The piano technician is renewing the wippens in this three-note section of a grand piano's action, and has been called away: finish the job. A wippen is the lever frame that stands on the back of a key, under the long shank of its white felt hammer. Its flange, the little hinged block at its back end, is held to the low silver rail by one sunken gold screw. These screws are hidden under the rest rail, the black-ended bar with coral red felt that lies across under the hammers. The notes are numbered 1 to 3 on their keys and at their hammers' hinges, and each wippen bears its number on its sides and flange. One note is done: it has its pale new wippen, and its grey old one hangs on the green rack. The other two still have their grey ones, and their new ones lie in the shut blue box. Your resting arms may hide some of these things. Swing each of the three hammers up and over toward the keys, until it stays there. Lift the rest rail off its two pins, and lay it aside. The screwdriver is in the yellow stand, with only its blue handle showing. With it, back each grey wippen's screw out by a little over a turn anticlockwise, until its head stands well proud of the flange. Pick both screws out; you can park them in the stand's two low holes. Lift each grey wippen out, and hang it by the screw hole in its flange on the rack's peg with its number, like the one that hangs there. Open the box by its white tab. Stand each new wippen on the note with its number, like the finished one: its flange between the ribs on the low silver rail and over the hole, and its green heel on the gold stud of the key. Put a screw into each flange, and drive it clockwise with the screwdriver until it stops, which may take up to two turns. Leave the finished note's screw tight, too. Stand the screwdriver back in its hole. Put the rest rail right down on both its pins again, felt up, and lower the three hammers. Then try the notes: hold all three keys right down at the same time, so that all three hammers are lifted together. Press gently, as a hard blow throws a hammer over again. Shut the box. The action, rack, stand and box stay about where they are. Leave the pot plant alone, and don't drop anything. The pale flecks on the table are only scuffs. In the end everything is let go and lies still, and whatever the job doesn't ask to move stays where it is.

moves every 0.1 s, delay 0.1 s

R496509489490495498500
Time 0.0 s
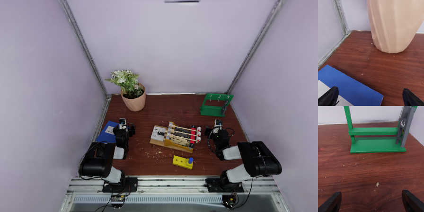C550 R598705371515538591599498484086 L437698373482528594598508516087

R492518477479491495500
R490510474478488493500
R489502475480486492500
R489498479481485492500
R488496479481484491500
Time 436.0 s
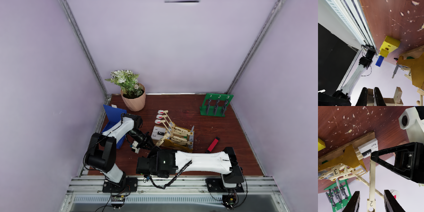C550 R498669314493573568418457537033 L492684320573553456523542588007

R502498500
R502498500
hold
hold
hold
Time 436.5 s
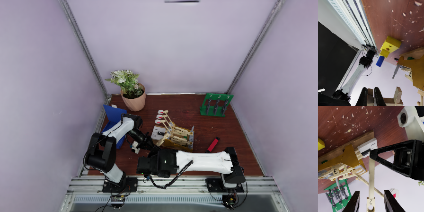C550 R498668314492573568418456537033 L492684320573552456522543588007

R501502500
R501502500
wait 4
R499505505500503500500
R497509511500505500500
R493512514500507501500
R489516516500508502500
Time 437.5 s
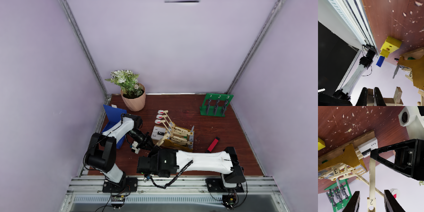C550 R499668315493573568419456538033 L492684320573552456522543587007

R485522517500506502500
R483525518501504503500
R490527519501502501500
R498531520500501496500
R499523514500500496500
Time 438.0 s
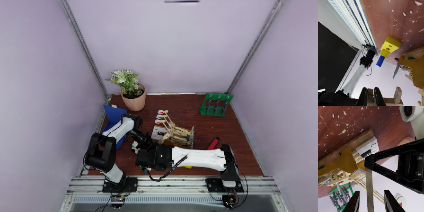C550 R497674322496573569423454544033 L492684320573552456523543588007

R496513508
R494509502
R495508501
R496508500
R497508500
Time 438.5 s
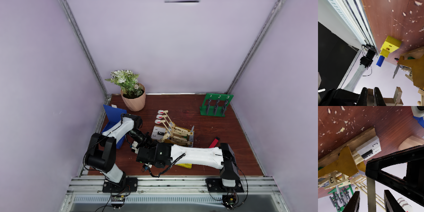C550 R498677325497572569423454544033 L492684320573552456523542588007

R498508500
R498507500
R499504500
hold
hold
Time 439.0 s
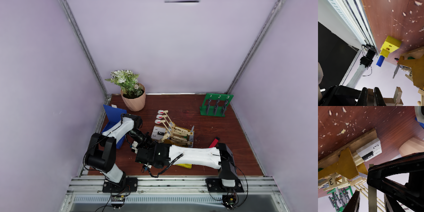C550 R497679325498573569422456544033 L492684320573552456523542588007

R500499500500500500467
R500499500500500500467
R500499500500500500487
R500499500500500500492
R500499500500500500492
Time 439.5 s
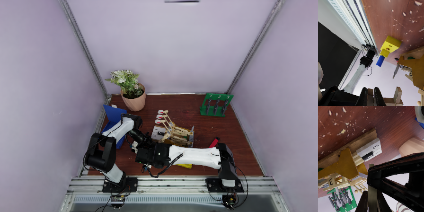C550 R497679325498573569422456544010 L492684320573552456523542588007

R500499500500500500492
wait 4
L500501500500500500518
L500501500500500500518
L501501500500501500515
hold
hold
hold
L492494501497500501500
L483488501494500503500
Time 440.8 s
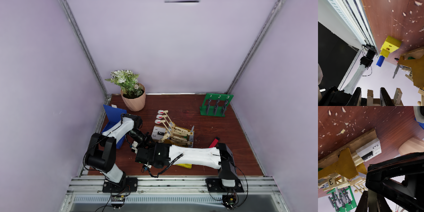C550 R497679326498573569422456544009 L492684320573552456523542588024

L479486509497500502500
L479487515501501501500
L486493510
L491498503
L495500496497503502500
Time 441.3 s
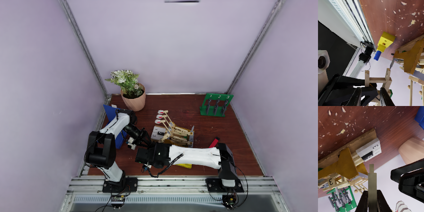C550 R497679326498573569422456544009 L487679325575552459521540589024

L496501496497502502500
L496501497496501502500
L496501498496501502500
L497501498496501502500
L498499497497501502500
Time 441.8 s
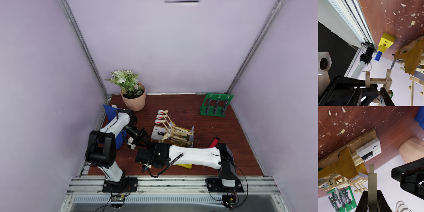C550 R497679326498573569422456544009 L486680325574552457523540589024

L499497496497500502500
L499496495497500501500
L499496495496500501500
L499496495496500501500
L500496494496500501500
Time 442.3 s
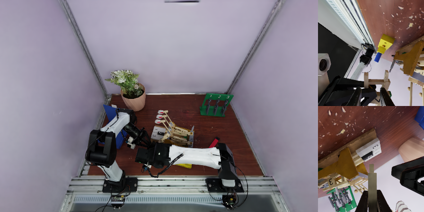C550 R497679326498573569422456544009 L486680326573553457523540589024

L499497494496499501500
L499497494496499501500
R521491497484509509492 L478502499512508501500
R542481495467519519492 L457507504528516502500
R550471502461526531492 L444508509540523501500
R551460508463530540492 L442505510546527501500
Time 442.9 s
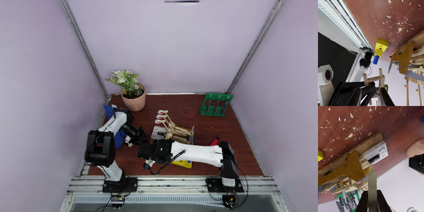C550 R502678327498582556430458558009 L479682328571559462527527593024

R542470510467529545492 L443504510547533502500
R531486510468526545492 L443505512548536504500
R523503518471523547492 L441506515547538508500
R518508526475522549492 L440506518548540510500
R515513531482519547492 L438507523548542514500
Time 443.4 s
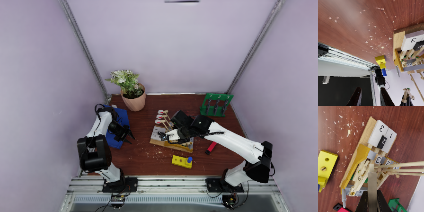C550 R525672338472591529484465592009 L456684334559578479555480581024

R509512532488516544492 L435508529549544518500
R504517530492513539492 L432510536548546523500
R502522528495511534492 L428510544549546527500
R497523521495507524492 L421510553548548532500
R492522515494504517492 L415509558547549536500
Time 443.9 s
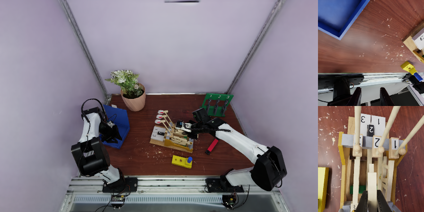C550 R538687350447581524522486597009 L436686336541590490586465536024

R486515509495501510492 L418507557542550536500
R486514500495499506492 L422505554537550536500
R488508497496498504492 L441502548530538529500
R489505496497498504492 L457499544524525522500
R489503496498498504492 L469497540520515516500
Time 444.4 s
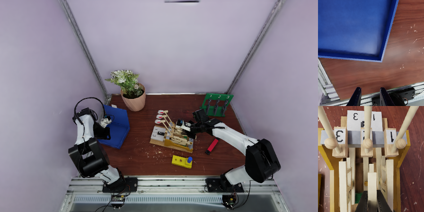C550 R537695354443580521526494596009 L417689341517598503597483482024

R489500497499498505492 L474497538518509513500
R490497498500498505492 L476497537518506512500
R490496498500498505492 L477496537518504511500
R491496497500498505492 L478496536517502510500
R491495497500498505492 L481496532515501509500
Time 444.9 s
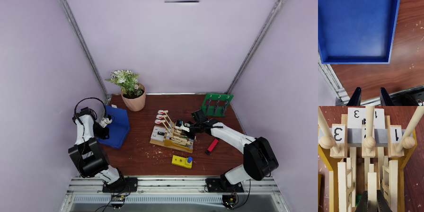C550 R536697353444580519526495597009 L414689344513599506595489471024

R491494497500498505492 L483496528513500507500
R491495497500498505492 L486496524511499506500
R493495498500499504492 L488497520509499505500
R495497499500499503492 L491498516507499504500
R498498499 L494499512505499503500
